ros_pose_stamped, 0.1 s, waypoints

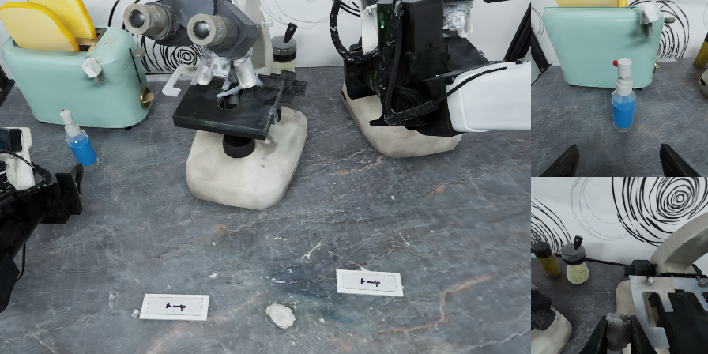R 505 -170 190, 94 3 -34, 9 -98 15, 23. L 393 327 76, 97 -7 -23, -7 -100 1, 72. Camera -59 3 553, 66 -1 -75, -4 -100 -2
right_pose: {position: {x: 0.5049, y: -0.1699, z: 0.1896}, orientation: {x: 0.815, y: 0.081, z: 0.572, w: 0.038}}
right_gripper: {position: 0.0226}
left_pose: {position: {x: 0.3929, y: 0.3273, z: 0.0756}, orientation: {x: 0.783, y: -0.027, z: 0.621, w: 0.025}}
left_gripper: {position: 0.0717}

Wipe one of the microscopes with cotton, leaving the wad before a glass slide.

right_pose: {position: {x: 0.5093, y: -0.1860, z: 0.2196}, orientation: {x: 0.793, y: 0.044, z: 0.604, w: 0.058}}
right_gripper: {position: 0.0153}
left_pose: {position: {x: 0.3928, y: 0.3271, z: 0.0752}, orientation: {x: 0.783, y: -0.026, z: 0.621, w: 0.027}}
left_gripper: {position: 0.0716}
